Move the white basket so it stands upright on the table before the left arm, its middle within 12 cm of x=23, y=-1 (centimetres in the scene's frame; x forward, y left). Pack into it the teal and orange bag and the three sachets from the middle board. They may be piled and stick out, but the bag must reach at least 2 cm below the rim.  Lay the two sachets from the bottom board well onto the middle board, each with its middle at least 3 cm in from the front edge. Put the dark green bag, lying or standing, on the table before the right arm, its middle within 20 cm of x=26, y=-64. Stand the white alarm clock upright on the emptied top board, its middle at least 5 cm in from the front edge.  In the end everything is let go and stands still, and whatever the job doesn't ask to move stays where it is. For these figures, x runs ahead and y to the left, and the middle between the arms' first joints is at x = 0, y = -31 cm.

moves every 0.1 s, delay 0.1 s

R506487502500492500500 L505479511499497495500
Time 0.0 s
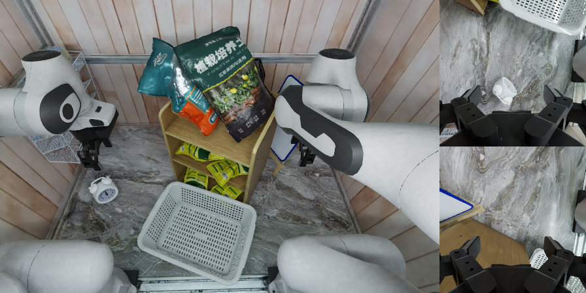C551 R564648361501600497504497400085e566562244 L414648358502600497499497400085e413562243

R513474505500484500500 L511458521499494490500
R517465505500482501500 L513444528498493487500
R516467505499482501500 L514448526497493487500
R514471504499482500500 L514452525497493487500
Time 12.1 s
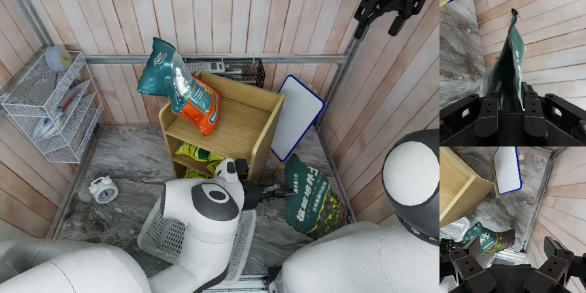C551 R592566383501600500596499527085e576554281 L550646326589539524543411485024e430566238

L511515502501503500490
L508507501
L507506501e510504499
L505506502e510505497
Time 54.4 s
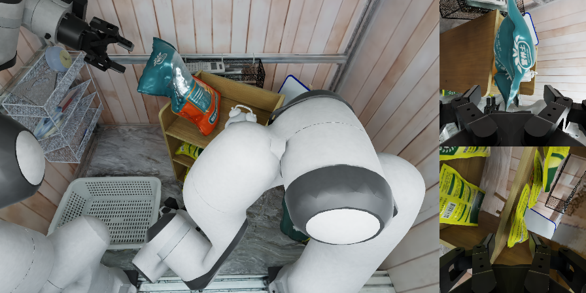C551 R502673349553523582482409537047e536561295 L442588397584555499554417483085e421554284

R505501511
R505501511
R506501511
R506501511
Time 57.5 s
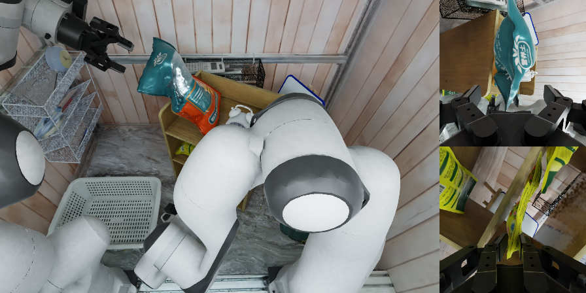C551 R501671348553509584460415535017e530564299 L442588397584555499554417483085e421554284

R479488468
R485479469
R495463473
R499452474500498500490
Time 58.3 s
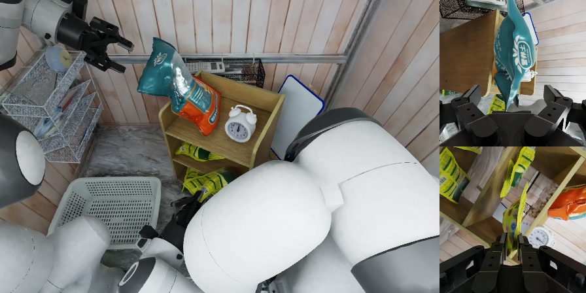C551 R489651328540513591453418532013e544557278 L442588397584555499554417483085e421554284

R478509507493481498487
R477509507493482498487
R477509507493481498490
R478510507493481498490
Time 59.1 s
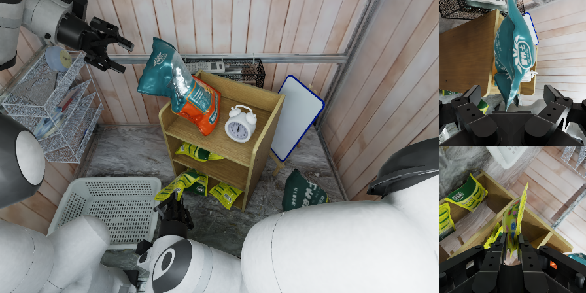C551 R470659331490532594434427518013e561555264 L442588397584555499554417483085e421554284

R479510506493481498490
R478509506493481498490
R478509506493481498490
R478510505493482499490
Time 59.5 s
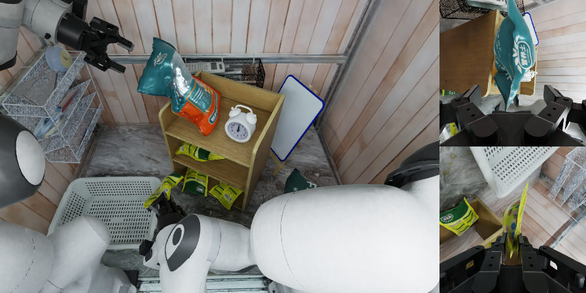C551 R461663333466542584429430506013e563555265 L442588397584555499554417483085e421554284

R477511505493482499490
R476512505493481498490
R475512504492481498490
R475511505492481498490
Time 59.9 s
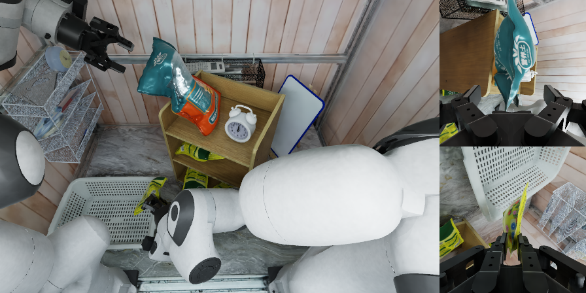C551 R451668334447550568427432493013e558555273 L442588397584555499554417483085e421554284

R472514502493483498490
R469517501494486499490
R468519498496490499490
R469519497497492499490
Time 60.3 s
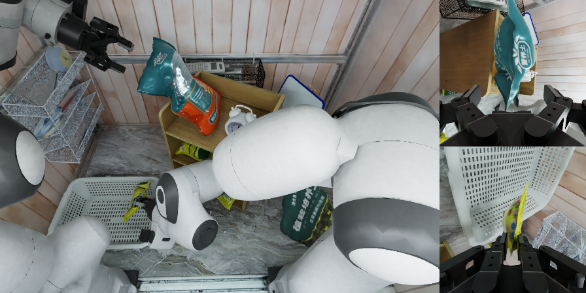C551 R439674335435557551428433483013e548556286 L442588397584555499554417483085e421554284

R470517496498495499490
R470517496498496499490
R470519496498497499490
R472519497
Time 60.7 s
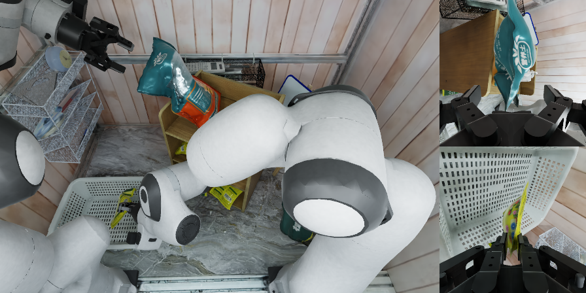C551 R426681334432559544429433480013e538561297 L442588397584555499554417483085e421554284

R483511498
R486509497500498499490
R487508498
R483511498499498500490
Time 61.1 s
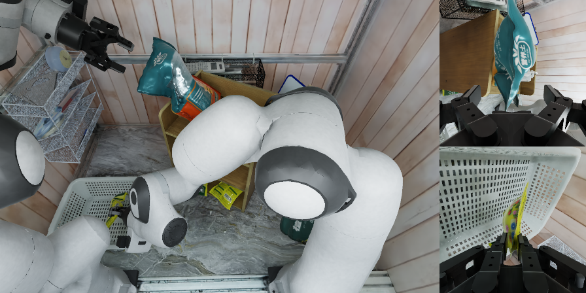C551 R418686333432559543429433479013e531565303 L442588397584555499554417483085e421554284

R488511499
R495508499
R499507500
R500510499
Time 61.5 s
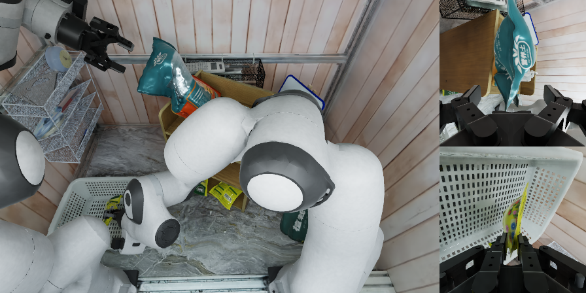C551 R414690332431559542429433479013e527569307 L442588397584555499554417483085e421554284

R499509500
R499507500
R499506500
R500506499
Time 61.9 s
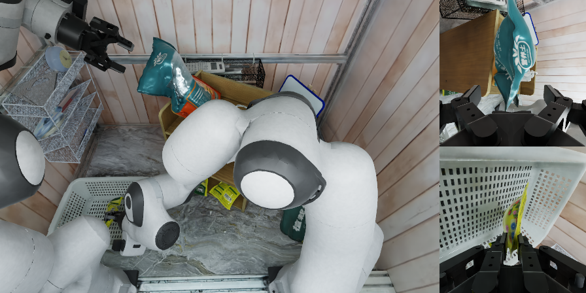C551 R413693332431559542429433479013e525570308 L442588397584555499554417483085e421554284

R500504499
R501504499
R502503499499499499535
R502502499499499499535
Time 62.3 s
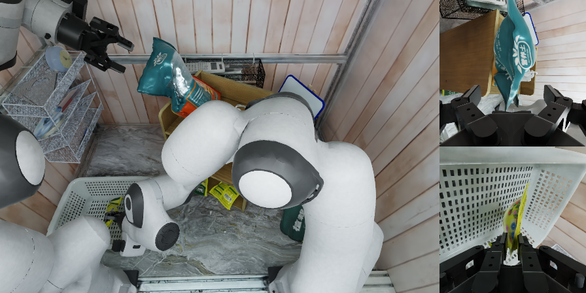C551 R413694332431559542429433478014e525571309 L442588397584555499554417483085e421554284

R502501499499499499533
R501500501499500500524
R501501500499500500515
R502501499500499499506
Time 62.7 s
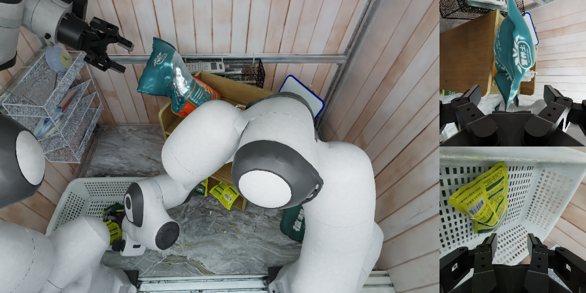C551 R413694332431559541429432479045e525571309 L442588397584555499554417483085e421554284

R502501499
R502501499
hold
hold
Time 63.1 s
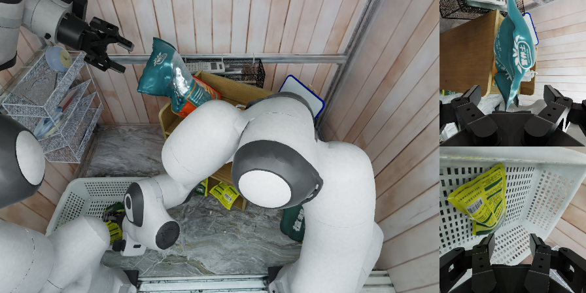C551 R413694332431560541429433478048e526570308 L442588397584555499554417483085e421554284

hold
R511486496500501501500
R521471493501501502500
R529467500505504505500
R530476509508507508500
R518495509505506506500
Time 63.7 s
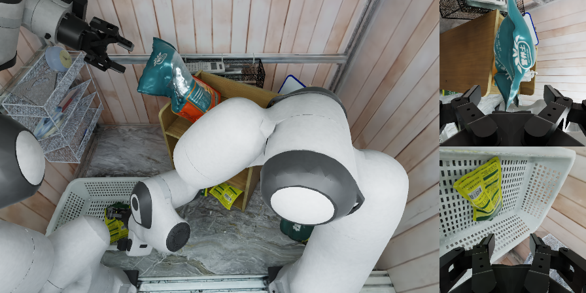C551 R421683332430554546432430478048e533563300 L442588397584555499554417483085e421554284

R519496506503508506500
R522488510504512507500
R535486510505517507500
R536488504503518507500
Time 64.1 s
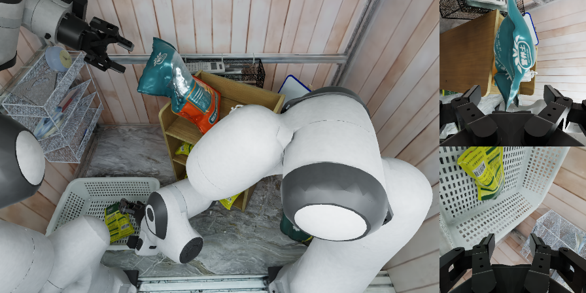C551 R431680337433544560436425483048e538560295 L442588397584555499554417483085e421554284

R530487504503519507500
R531489506502519506500
R531490504501519505500
R531489504501518506500
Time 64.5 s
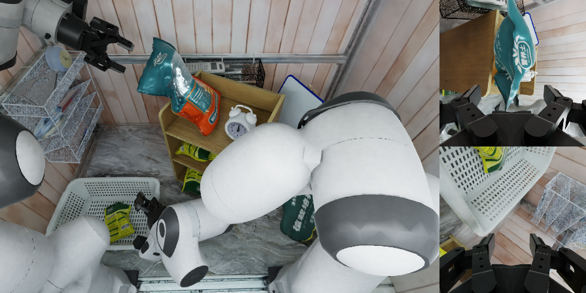C551 R444676339448537577441420498048e544557287 L442588397584555499554417483085e421554284

R530489503502518506500
R531491503501519505500
R530490503501519505500
R529488503501519505500
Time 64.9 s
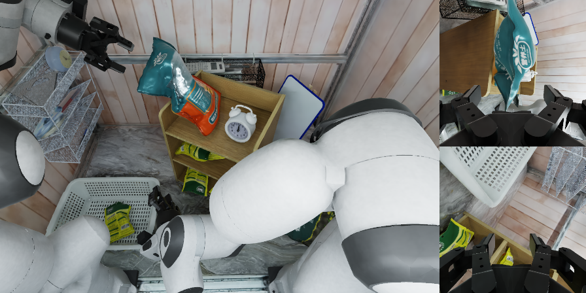C551 R457671342468532589449415512048e547556281 L442588397584555499554417483085e421554284

R531489503501519505500
R531490502500519505500
R528490502500517505500
R525492502501514504500
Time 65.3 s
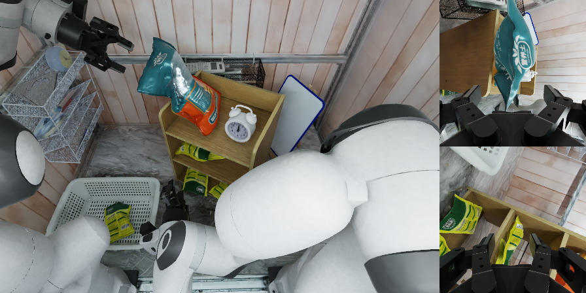C551 R469666343491529595462411524048e550555277 L442588397584555499554417483085e421554284

R520494501501511503500
R511498499500506502500
R508497499500505501500
R510497500500506502500
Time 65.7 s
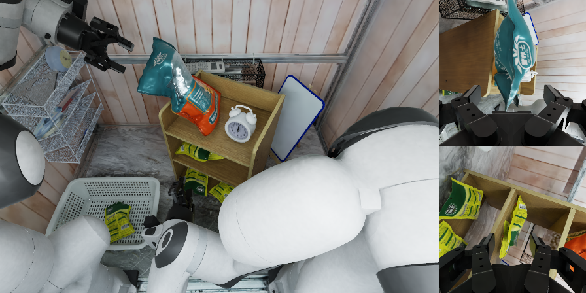C551 R476664344502528596469409528048e552555276 L442588397584555499554417483085e421554284

R511497501500507502500
R508497500500505501500
R507497500500504501500
R507498500500504501500
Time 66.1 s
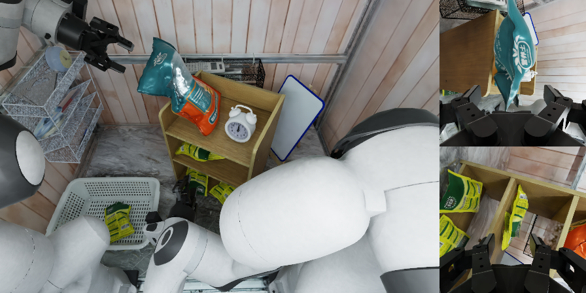C551 R480663345509528596474408530048e553555275 L442588397584555499554417483085e421554284

R508498500500504501500
R508498500500504500500
R504499499
hold
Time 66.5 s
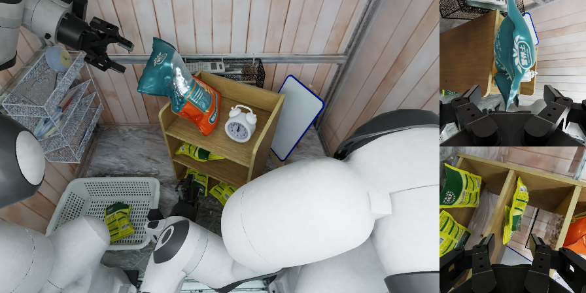C551 R482662345513528595476408531048e553555275 L442588397584555499554417483085e421554284

hold
hold
R502503512
R504506526
R505509536
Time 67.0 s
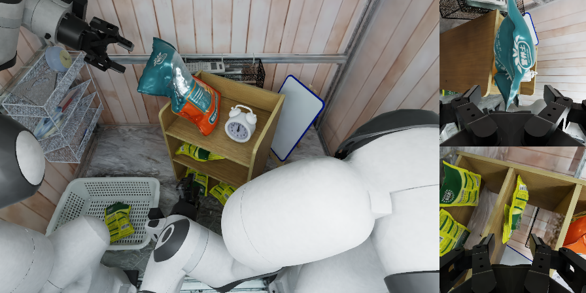C551 R483662347514528595476408531048e553555275 L442588397584555499554417483085e421554284

R504511534
R502508530
R502508531
R503508532
